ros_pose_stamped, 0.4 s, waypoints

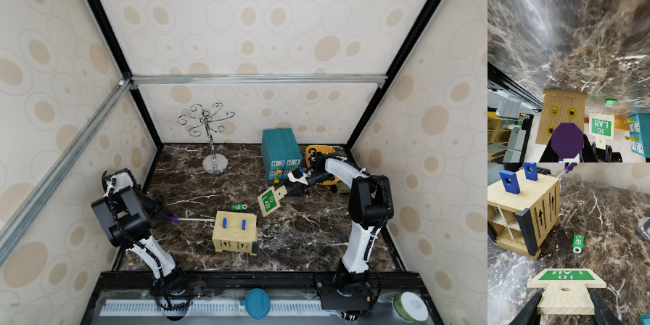R 326 -110 155, -19 88 -43, 97 24 8, 44. L 219 365 118, -12 -64 -76, 99 -6 -10, 18. Camera -137 68 883, 65 0 -76, 0 -100 1
right_pose: {position: {x: 0.3261, y: -0.1101, z: 0.1546}, orientation: {x: -0.503, y: -0.679, z: -0.353, w: 0.401}}
right_gripper: {position: 0.0438}
left_pose: {position: {x: 0.2188, y: 0.3655, z: 0.1177}, orientation: {x: 0.671, y: 0.655, z: -0.283, w: 0.202}}
left_gripper: {position: 0.0176}

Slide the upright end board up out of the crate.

right_pose: {position: {x: 0.3163, y: -0.1100, z: 0.1382}, orientation: {x: -0.519, y: -0.665, z: -0.322, w: 0.429}}
right_gripper: {position: 0.0000}
left_pose: {position: {x: 0.2187, y: 0.3656, z: 0.1177}, orientation: {x: 0.671, y: 0.655, z: -0.283, w: 0.202}}
left_gripper: {position: 0.0000}
